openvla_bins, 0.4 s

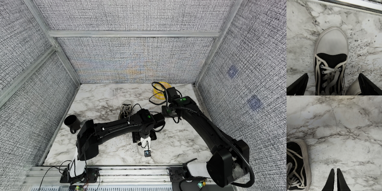R 154 116 721, -4 31 95, 100 -1 5, 3. L 2 269 686, -5 67 74, -99 8 -14, 84. Camera 800, 0 -64 -77

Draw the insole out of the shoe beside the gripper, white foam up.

119 132 126 120 129 127 8 127 146 120 128 136 137 255
